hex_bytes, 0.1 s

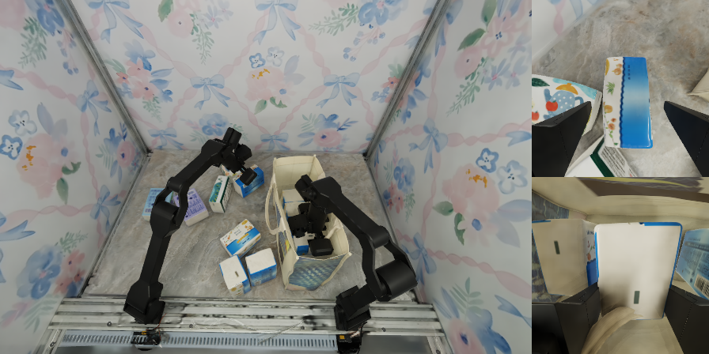R 159 734 330, -2 99 -16, -13 15 98, 51. L -82 748 641, 37 87 33, 66 0 -75, 85. Camera 867, 1 77 63, 100 -1 0

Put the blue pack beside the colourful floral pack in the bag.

800800800800800800DEB7CC7FF84B80080080001F
